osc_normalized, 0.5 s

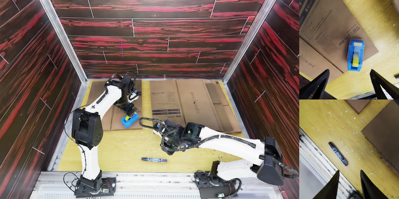R 145 -60 135, 19 28 -94, 70 -71 -8, 46. L 381 154 119, 10 -1 -99, -68 -73 -6, 93. Camera -120 35 874, 61 -3 -79, -6 -100 -1

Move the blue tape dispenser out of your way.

[0.002, 0.000, 0.002, -0.048, -0.080, 0.258, 0.03, 0.000, -0.052, 0.000, 0.011, 0.069, -0.065, -1.00]
